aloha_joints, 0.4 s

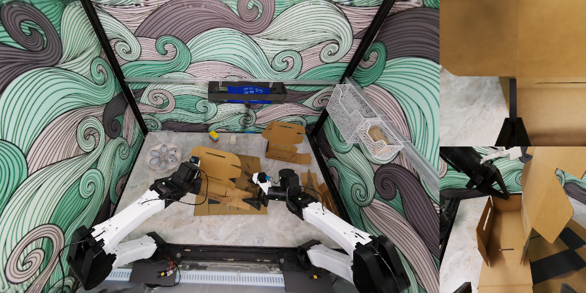R joints 24 65 31 0 -44 -23, 232 -70 167, 26 88 -39, 96 -29 -2, 93. L joints -34 63 48 -35 -13 -15, 273 165 165, 64 -16 -75, -25 -97 -1, 6. Camera -139 30 882, 65 4 -76, 5 -100 -1
[-0.590, 1.099, 0.835, -0.617, -0.228, -0.253, 0.06, 0.425, 1.133, 0.549, 0.003, -0.773, -0.402, 1.00]

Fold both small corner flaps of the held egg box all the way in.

[-0.592, 1.100, 0.839, -0.613, -0.230, -0.260, 0.01, 0.440, 1.137, 0.576, -0.029, -0.798, -0.423, 1.00]
